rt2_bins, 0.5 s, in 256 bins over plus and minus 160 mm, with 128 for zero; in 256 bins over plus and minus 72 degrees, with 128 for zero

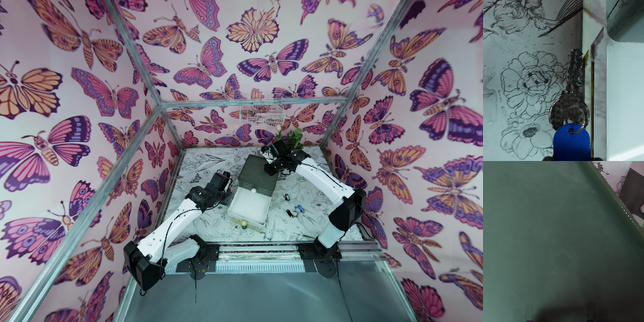R 362 -65 222, 43 29 -86, 56 -83 0, 32. L 229 164 185, 47 -21 -86, -35 -93 4, 20. Camera -113 69 877, 63 1 -77, -1 -100 -3

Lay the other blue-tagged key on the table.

0 128 128 128 128 128 128 171 156 156 44 133 128 126 214
